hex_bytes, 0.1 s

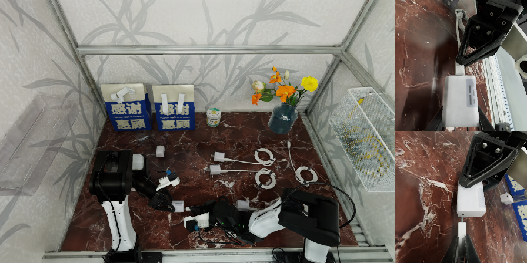R -14 837 290, -79 44 43, 0 -70 72, 8. L -94 833 298, 79 44 -43, 1 -71 -71, 34. Camera 875, 0 77 63, 100 -1 0

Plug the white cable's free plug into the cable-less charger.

8017FE806800800800FFF800800800800800800FFF
